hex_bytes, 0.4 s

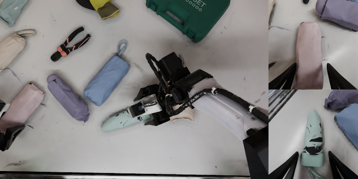R 27 712 83, -62 74 -25, -38 -1 92, 77. L -379 696 49, 34 83 45, 83 -4 -55, 75. Camera 737, 0 98 21, 100 0 0

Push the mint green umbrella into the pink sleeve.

8077FC7FC8008008003617A48028857F980D7F6377
